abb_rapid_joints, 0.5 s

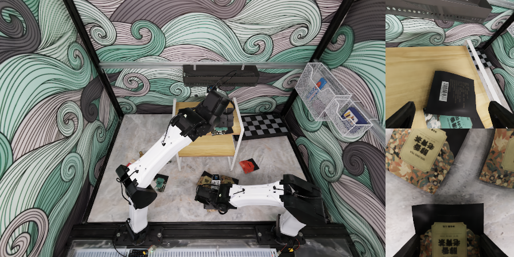R joints 72 98 54 -38 17 71, 141 -31 26, 33 2 -95, 0 -100 -2, 67. L joints -49 108 131 -60 -21 -33, 358 -27 394, 76 -34 -56, -23 -94 26, 92. Camera -131 74 890, 64 0 -76, 0 -100 0
T_ROB_R: MoveAbsJ [72.1,98.2,53.6,-38.5,17.4,71.3], vmax, fine, tool0;
T_ROB_R: g_MoveTo 67.0;
T_ROB_L: MoveAbsJ [-49.4,107.7,130.8,-60.3,-21.4,-33.3], vmax, fine, tool0;
T_ROB_L: g_MoveTo 92.0;

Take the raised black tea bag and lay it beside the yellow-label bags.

T_ROB_R: MoveAbsJ [71.4,98.4,53.3,-39.0,17.4,71.1], vmax, fine, tool0;
T_ROB_R: g_MoveTo 93.0;
T_ROB_L: MoveAbsJ [-49.7,107.7,121.3,-47.5,-25.9,-24.8], vmax, fine, tool0;
T_ROB_L: g_MoveTo 93.0;
